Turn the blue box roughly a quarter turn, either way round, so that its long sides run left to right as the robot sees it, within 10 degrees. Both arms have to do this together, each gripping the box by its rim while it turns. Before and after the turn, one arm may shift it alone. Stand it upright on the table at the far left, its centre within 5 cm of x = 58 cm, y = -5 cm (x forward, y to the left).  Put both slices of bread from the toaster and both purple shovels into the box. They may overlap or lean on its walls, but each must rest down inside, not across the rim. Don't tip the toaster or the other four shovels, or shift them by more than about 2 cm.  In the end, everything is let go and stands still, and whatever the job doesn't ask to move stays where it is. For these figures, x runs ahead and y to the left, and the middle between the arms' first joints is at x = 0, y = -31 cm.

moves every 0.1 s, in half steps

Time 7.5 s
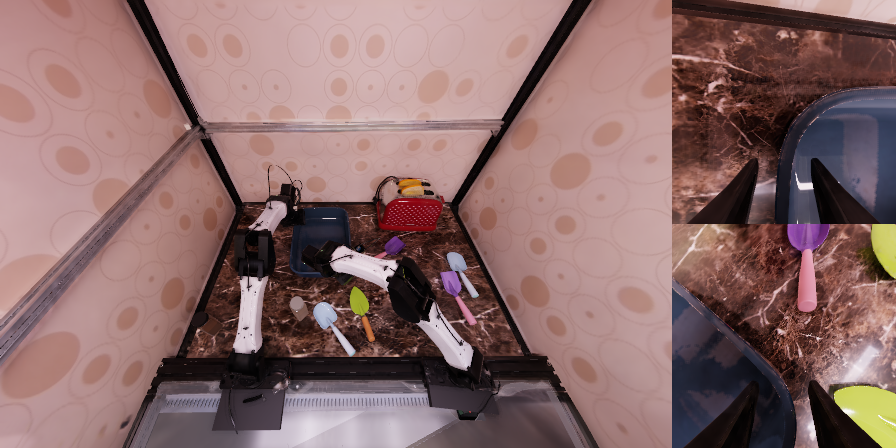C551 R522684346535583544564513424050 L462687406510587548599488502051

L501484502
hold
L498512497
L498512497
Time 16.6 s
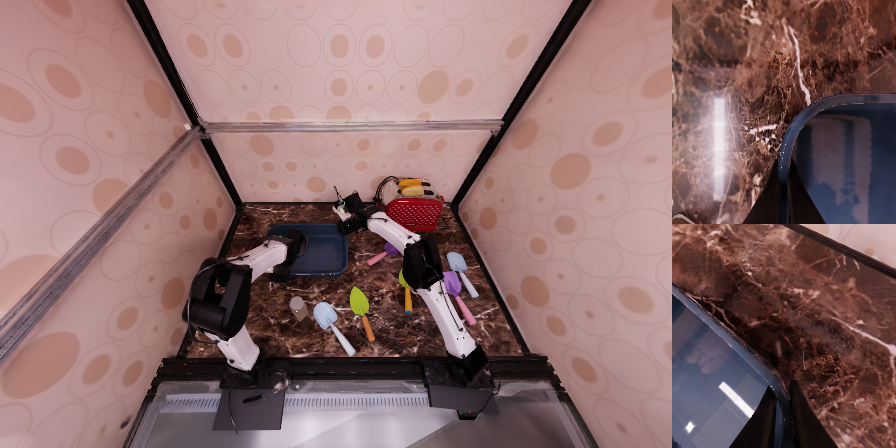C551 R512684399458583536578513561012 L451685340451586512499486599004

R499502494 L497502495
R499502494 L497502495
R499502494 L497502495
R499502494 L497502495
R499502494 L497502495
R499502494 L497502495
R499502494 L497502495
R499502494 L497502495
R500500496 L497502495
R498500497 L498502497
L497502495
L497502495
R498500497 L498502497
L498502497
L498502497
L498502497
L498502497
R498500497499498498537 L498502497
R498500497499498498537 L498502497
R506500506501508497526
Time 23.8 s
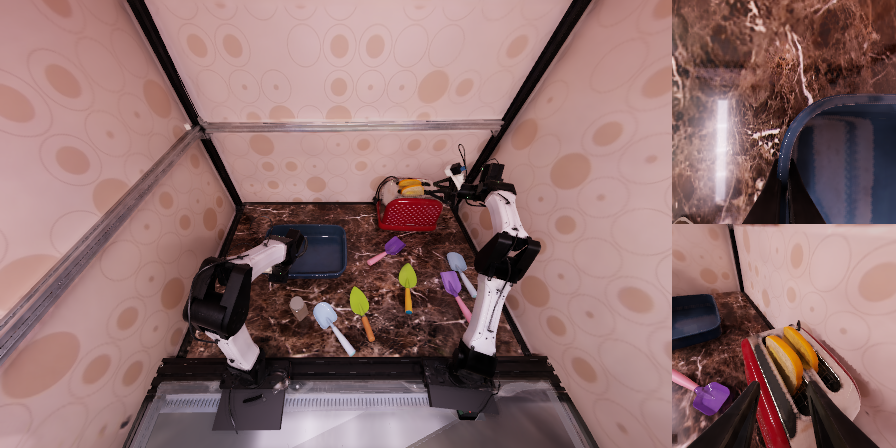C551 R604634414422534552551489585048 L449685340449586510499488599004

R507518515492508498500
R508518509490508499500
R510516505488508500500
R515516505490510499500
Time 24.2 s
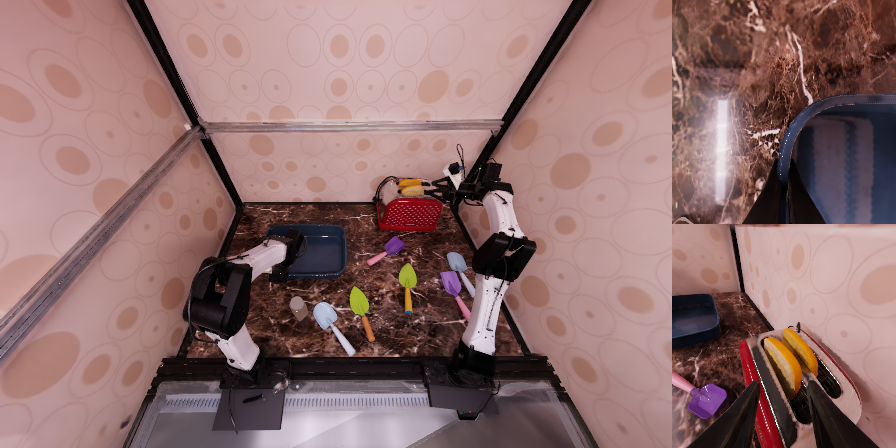C551 R603634415421534551550488586048 L449685340449586510499488599004

R515514502487510498500
R515514502487510498500
R515514502487510498500
R515514502489510497500
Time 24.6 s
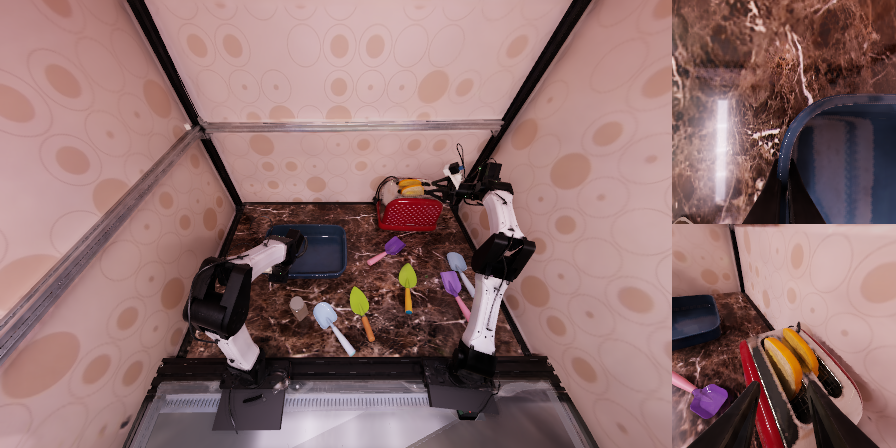C551 R603634415421534551551490585048 L449685340449586510499488599004

R514514503492510498500
R514512503493508497500
R510506501
R506490501
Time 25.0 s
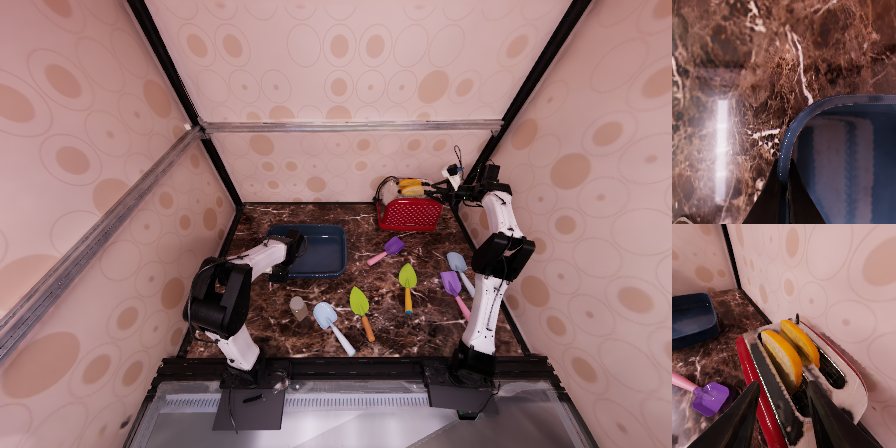C551 R604638416423538552554494584048 L449685340449586510499488599004

R502488499
R500486500
R499488498
R499488498
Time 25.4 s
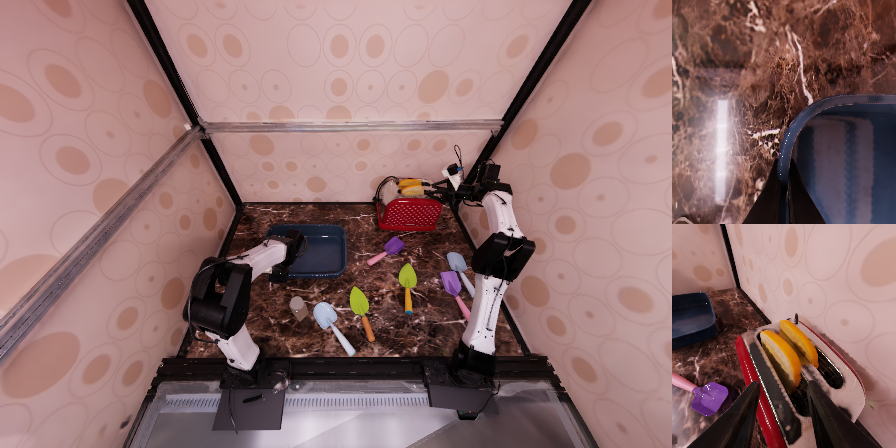C551 R604637416424538552554493584048 L449685340449586510499488599004

R499492498
R499492498
R499492498
R499492498
R499492498
R499492498
R499492498
R499492498
R499492498
R499492498
R499494498
R499494498
hold
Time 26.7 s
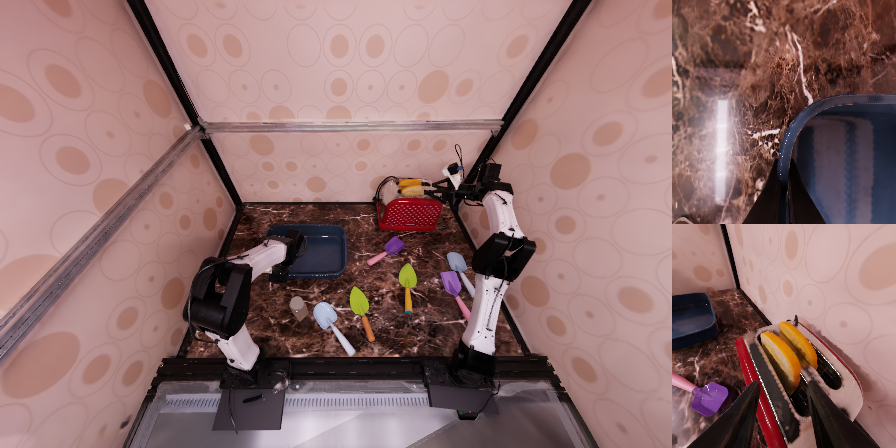C551 R604636416424538553554492584048 L449685340449586510499488599004

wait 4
R500504500
hold
hold
R500504500
R490512506
R480518513500498500500
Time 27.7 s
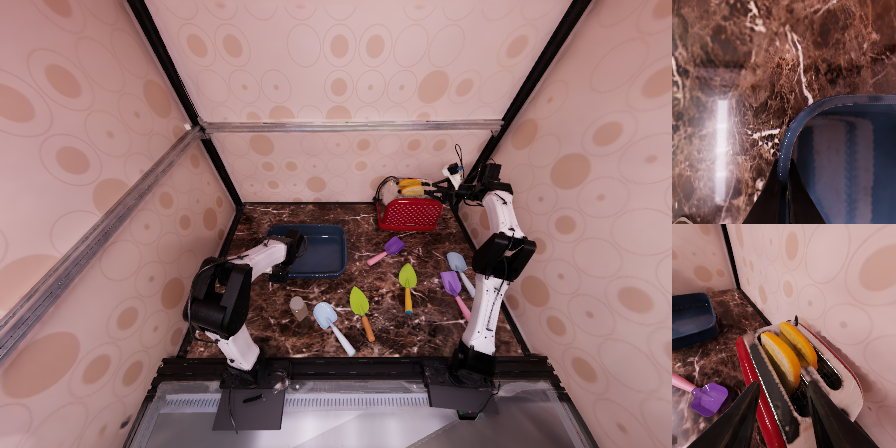C551 R604637416424537553554492584048 L449685340449585510499487599004

R472524520
R465520524500498500500
R461528524
R470530521
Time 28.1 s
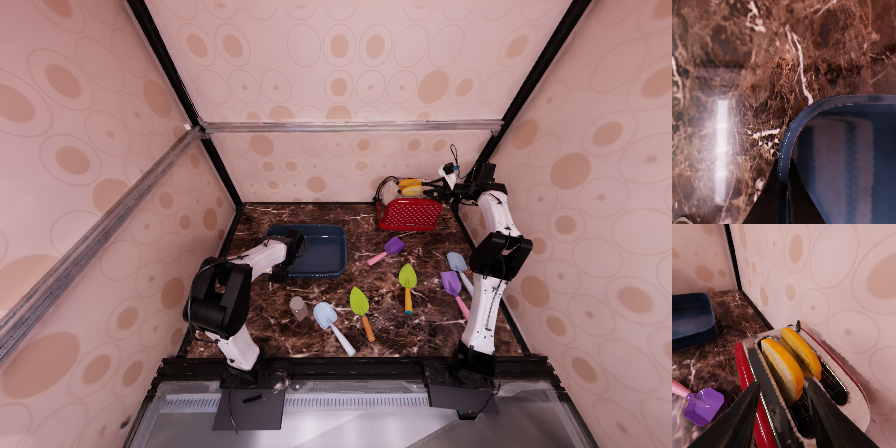C551 R600636417422536552552489585048 L449685340449585510499487599004

R480536522496500500500
R487542520493502500500
R488548522491502501500
R483552522491502501500
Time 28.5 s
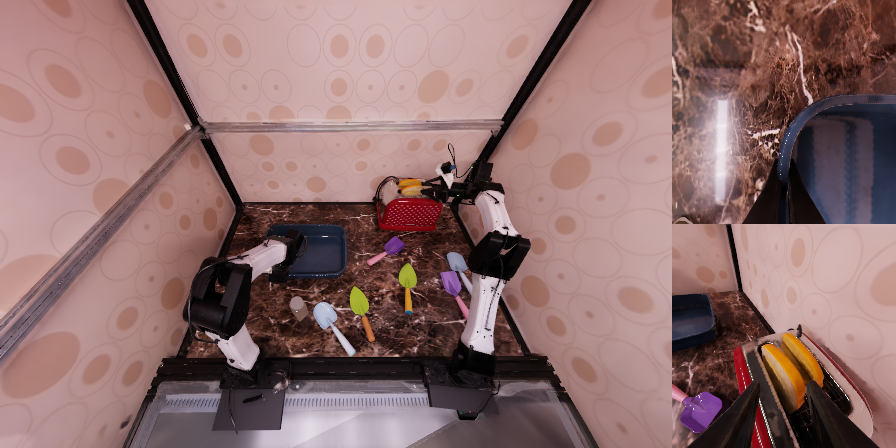C551 R598636418422535552551488585048 L449685340449585510499487599004

R483554525490502499500
R483554525490502499500
R486554523490502499500
R490552518488504500500
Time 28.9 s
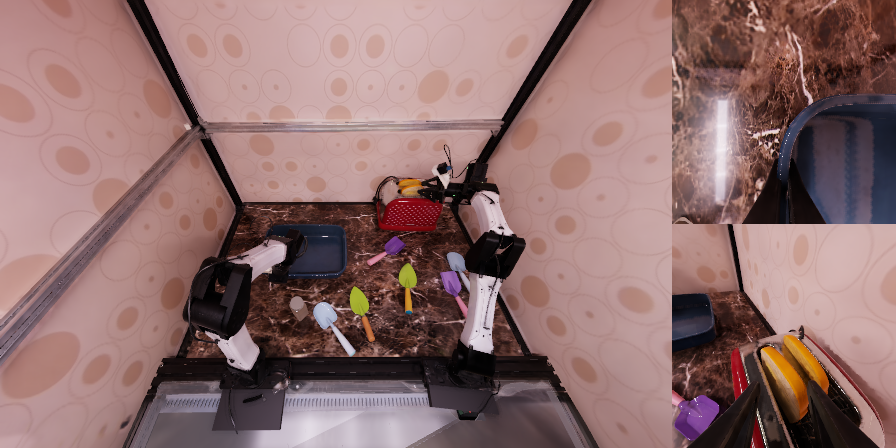C551 R595638420421535551550489586048 L449685340449585510499487599004

R493544516490504499500
R498542515490504499500
R497544514490504499500
R497544514490504499500
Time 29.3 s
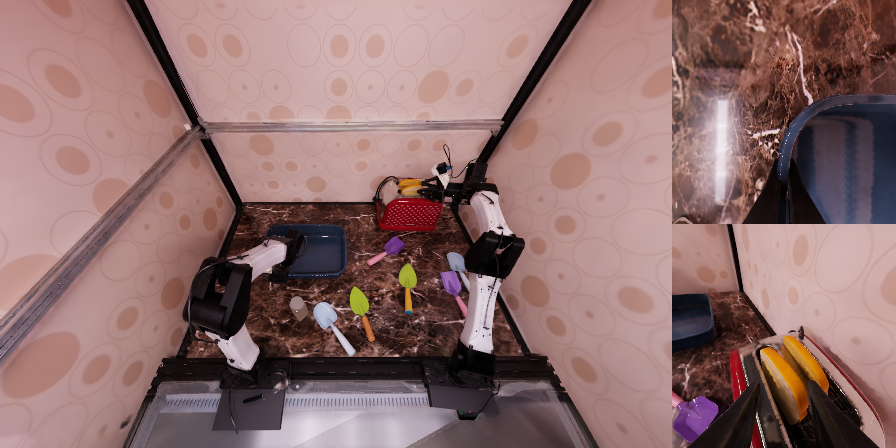C551 R595638420421534551550488586048 L449685340449585510499487599004

R497544514490504499500
R497542511490504499500
R498532508493502500500
R500510504
